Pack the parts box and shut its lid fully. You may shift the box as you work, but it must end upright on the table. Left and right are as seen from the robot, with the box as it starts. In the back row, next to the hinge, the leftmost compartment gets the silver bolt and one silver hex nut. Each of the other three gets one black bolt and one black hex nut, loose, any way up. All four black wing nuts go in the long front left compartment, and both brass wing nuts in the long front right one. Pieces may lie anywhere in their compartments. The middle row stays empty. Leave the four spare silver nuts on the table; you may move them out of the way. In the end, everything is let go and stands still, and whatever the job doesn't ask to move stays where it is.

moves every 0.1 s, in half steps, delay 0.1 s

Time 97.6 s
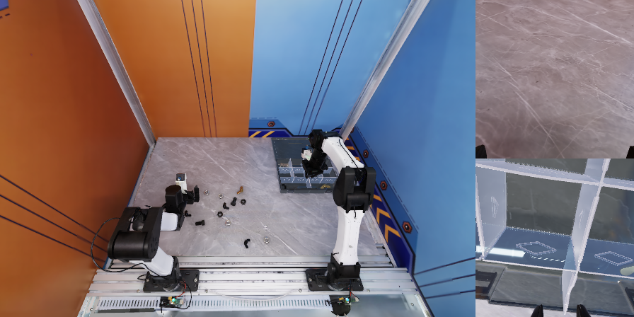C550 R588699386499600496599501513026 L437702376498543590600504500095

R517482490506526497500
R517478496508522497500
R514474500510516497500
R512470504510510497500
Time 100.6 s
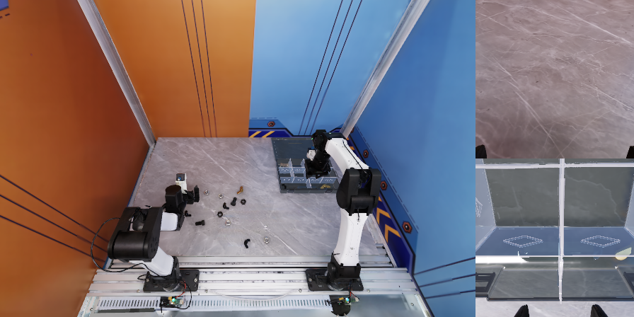C550 R590698384500600498600500500055 L437702376498543590600504500095

R500562498502498500515
R501566510508498499507
R500570518510498499500
R498548514510498499500
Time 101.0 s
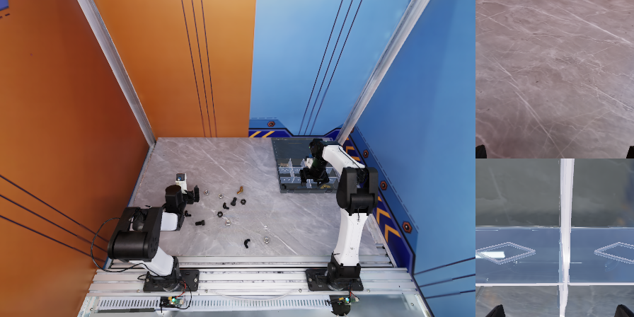C550 R590709380500600494600500500079 L437702376498543590600504500095

R499526508508500501500
R501510490506500501500
R500500474
R500492454
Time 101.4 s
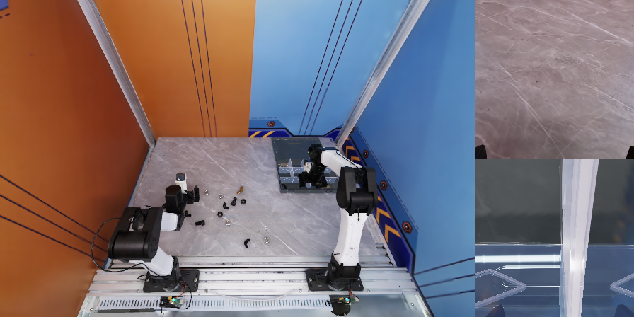C550 R590715380500600496600500500079 L437702376498543590600504500095

R499484431
R500486409
R502490399
R501492421
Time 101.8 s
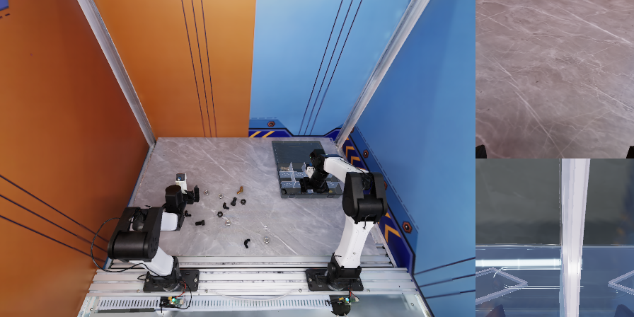C550 R590715371500600501600500500079 L437702376498543590600504500095

R501496417494500499500
R502498413
R502498413492500501500
R502498401488500500500
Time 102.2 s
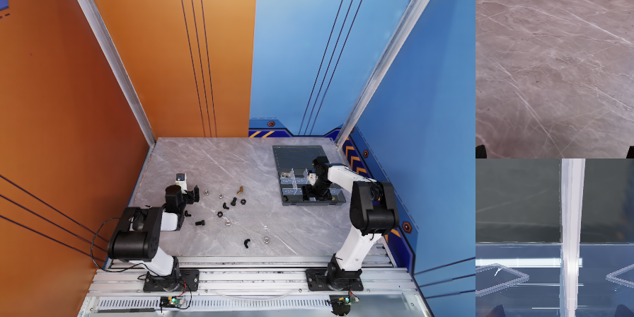C550 R591714361500600503600500500079 L437702376498543590600504500095

R502500399490500501500
R503500406490500501500
R502500397488500500500
R502502397488500500500
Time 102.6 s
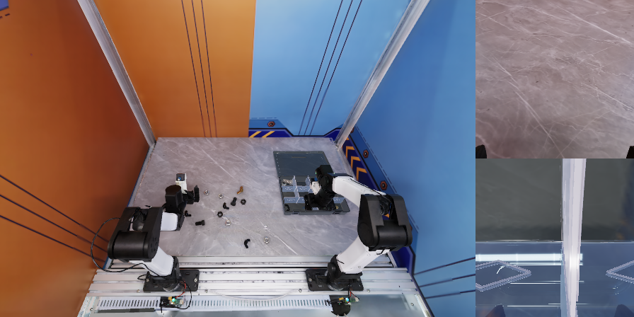C550 R591714350500600504600500500079 L437702376498543590600504500095

R502504411488500500500
R503504407486500500500
R503504407486500500500
R503504404486500500500
